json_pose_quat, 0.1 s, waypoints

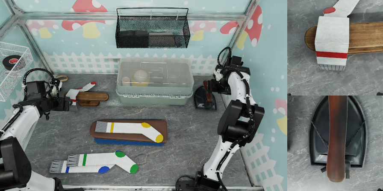R 432 -460 166, 36 -4 -93, -13 -99 0, 72. L 413 333 156, 64 -11 -76, -16 -99 0, 83. Camera -114 -30 871, 61 -6 -79, -7 -100 2
{"right": {"position": [0.432, -0.460, 0.166], "rotation": [0.010, 0.981, -0.063, 0.183], "gripper": 0.072}, "left": {"position": [0.413, 0.333, 0.156], "rotation": [0.030, 0.935, -0.077, 0.346], "gripper": 0.083}}

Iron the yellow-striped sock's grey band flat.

{"right": {"position": [0.456, -0.465, 0.168], "rotation": [0.010, 0.982, -0.067, 0.177], "gripper": 0.071}, "left": {"position": [0.413, 0.332, 0.156], "rotation": [0.033, 0.935, -0.080, 0.344], "gripper": 0.084}}
